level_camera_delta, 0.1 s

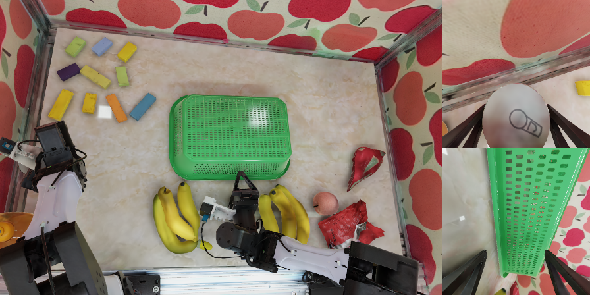R 201 800 119, -4 37 93, -6 -93 37, 88. L -321 807 161, -63 75 19, 31 2 95, 89. Camera 849, 18 95 27, 98 -19 0

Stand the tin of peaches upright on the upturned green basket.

R500490504504503502501 L500500500500500500501
